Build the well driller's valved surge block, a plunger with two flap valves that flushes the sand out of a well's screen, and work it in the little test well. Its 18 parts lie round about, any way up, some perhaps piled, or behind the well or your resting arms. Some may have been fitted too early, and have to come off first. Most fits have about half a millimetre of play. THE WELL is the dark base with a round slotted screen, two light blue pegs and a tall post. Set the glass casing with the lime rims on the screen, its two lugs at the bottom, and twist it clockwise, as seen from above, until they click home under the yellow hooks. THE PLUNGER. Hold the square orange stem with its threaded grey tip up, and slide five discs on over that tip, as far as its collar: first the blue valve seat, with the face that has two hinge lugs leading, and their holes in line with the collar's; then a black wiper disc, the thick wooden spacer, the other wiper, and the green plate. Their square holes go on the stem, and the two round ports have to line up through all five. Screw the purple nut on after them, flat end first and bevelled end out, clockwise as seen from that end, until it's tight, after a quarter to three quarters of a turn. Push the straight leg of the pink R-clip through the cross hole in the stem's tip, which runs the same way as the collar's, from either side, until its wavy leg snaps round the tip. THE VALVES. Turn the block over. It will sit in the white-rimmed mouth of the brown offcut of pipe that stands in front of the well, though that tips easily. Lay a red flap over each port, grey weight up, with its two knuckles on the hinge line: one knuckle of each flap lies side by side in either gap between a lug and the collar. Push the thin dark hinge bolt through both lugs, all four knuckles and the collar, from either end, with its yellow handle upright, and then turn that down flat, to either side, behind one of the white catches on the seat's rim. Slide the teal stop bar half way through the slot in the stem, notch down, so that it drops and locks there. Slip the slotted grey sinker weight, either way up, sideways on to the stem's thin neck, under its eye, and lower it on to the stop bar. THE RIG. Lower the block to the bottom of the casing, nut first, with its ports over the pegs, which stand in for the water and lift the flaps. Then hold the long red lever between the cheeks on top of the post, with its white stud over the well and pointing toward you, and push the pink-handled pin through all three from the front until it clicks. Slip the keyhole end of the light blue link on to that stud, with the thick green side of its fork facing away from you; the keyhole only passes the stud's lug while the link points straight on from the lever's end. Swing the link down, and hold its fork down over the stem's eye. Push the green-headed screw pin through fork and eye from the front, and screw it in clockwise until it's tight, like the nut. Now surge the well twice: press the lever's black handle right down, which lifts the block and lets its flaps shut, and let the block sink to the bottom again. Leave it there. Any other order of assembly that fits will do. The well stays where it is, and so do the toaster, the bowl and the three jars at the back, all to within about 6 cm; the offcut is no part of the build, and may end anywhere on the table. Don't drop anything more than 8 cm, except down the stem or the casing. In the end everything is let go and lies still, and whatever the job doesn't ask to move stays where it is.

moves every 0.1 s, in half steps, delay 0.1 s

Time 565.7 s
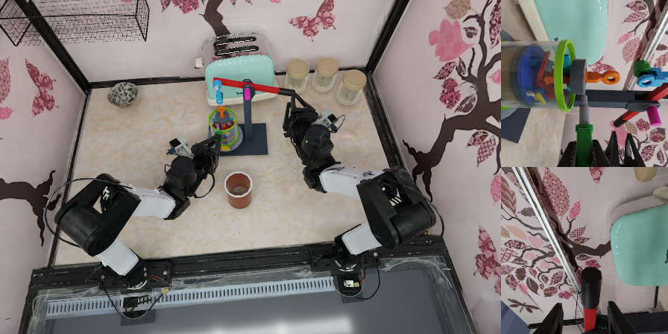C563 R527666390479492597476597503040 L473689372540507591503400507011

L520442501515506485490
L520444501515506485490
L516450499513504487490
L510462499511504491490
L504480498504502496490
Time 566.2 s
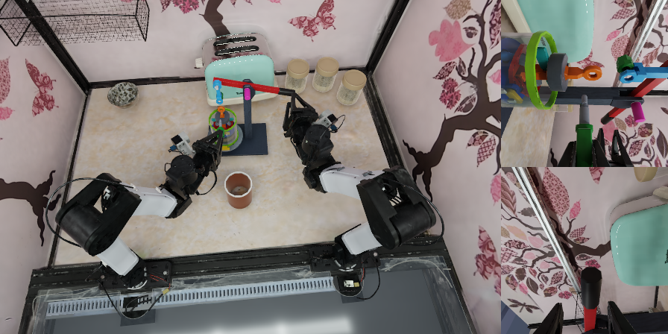C563 R527666390479492597476597503040 L476683373542500591497400501011

L500488500
L498492500
L498494500
L498496498
hold
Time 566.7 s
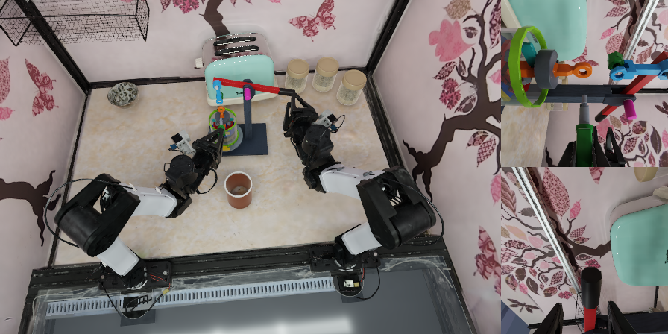C563 R527666390479492597476597503040 L476681373542497590496400499011

L500504500
L500508500
L500508502
L498506502
hold
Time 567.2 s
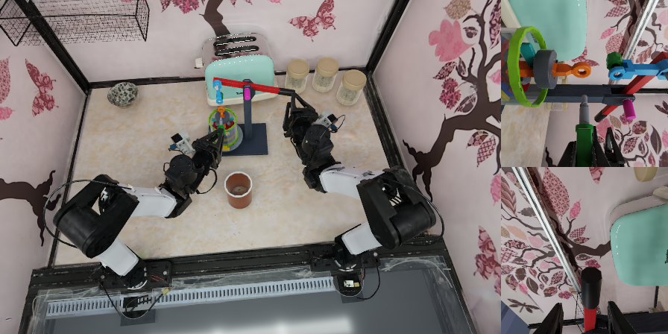C563 R527666390479492597476597503040 L476681373542498591496400500011

hold
hold
R493502514
R488504529
R484504541
R484500543500502502500
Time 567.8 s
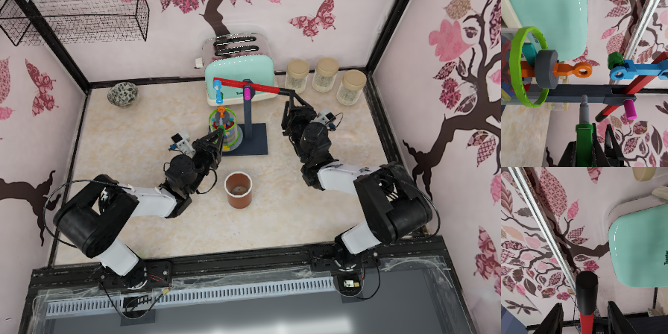C563 R525667393479493598477597502040 L476681373542499591496400500011

R486492539
R488490535502502500500
R497486524500500494500
R503486512497500490500
R506484504495500480500
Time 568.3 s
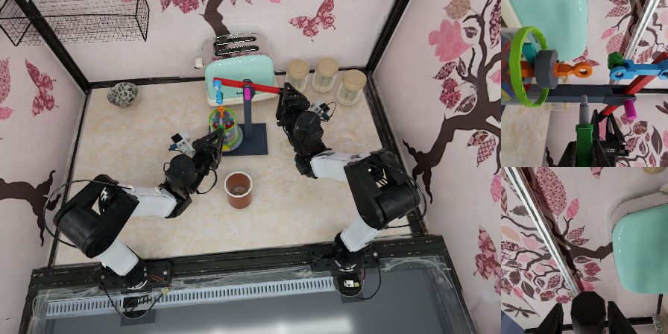C563 R522665400479492598477597503040 L476681373542499591496400500011

R508476502495500474500
R506456498504500470500
R506444498508500468500
R504458496505500476500
R504474496503500484500
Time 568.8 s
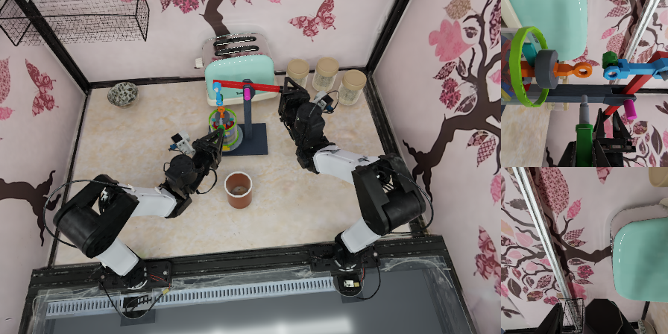C563 R522660402480496598493600502040 L476681373543499591496400500011

R504484494503498490500
R504486494502498494500
R504482494
R504480494
R504480494
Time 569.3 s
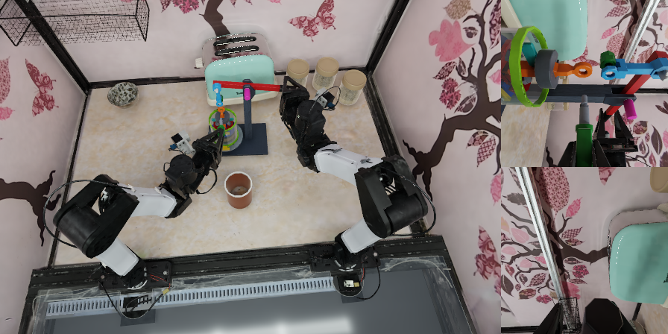C563 R522660401479498598497600502040 L476681373543499590496400500011

R502486496
R502494500
hold
hold
hold
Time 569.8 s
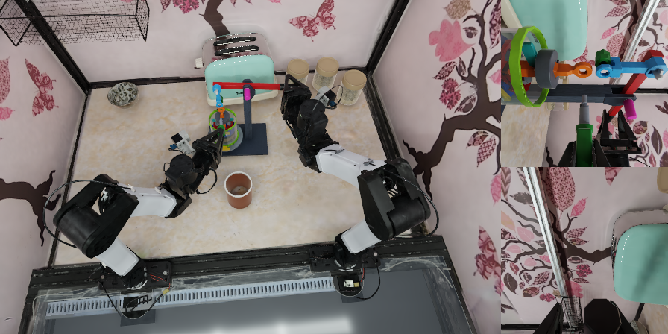C563 R523658401479496598497600503040 L476681373543499590496400500011

hold
R500498502
R500498504500500498500
R500496508
R500496508500500496500
R498500508
R498506504
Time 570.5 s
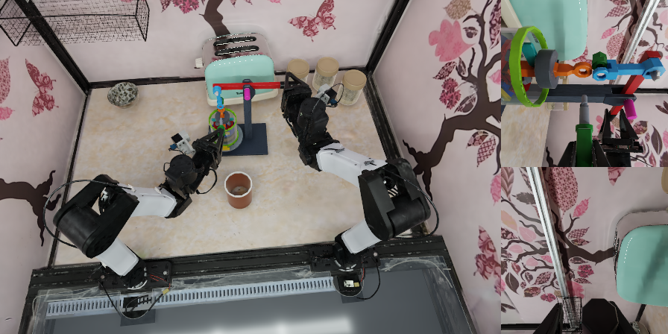C563 R523657402479495598498600504040 L476681373543499590496400500011

R498508504
R498508504
R498508504
R498508504
R498508502
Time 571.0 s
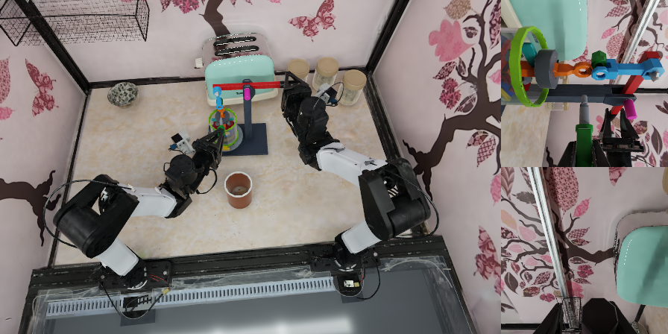C563 R523657402479496598498600504040 L476681373543499590496400500011

R498508502
R498508502
R498508502
R498506502
hold
hold
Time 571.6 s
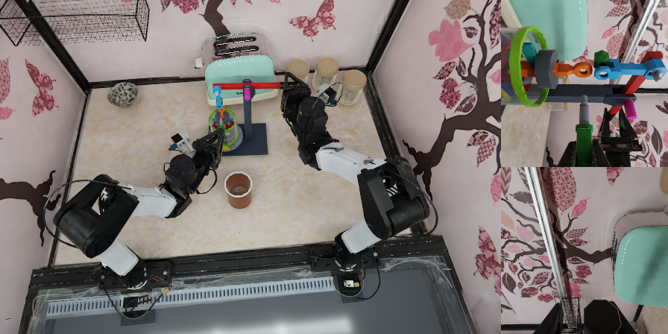C563 R523658402479497598499600503040 L476681373543499590497400500011

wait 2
R498492500500500494500
R498486500501500488500
R498482500501502482500
R500480498499502478500
R500478494501502476500
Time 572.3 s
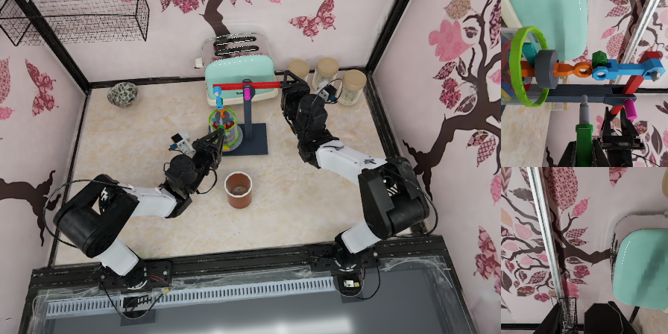C563 R522657403478498598504600503040 L476681373543499590496400500011

R502472492501502476500
R503466490503502478500
R501460490503502478500
R499458490505502478500
R497460488505502478500
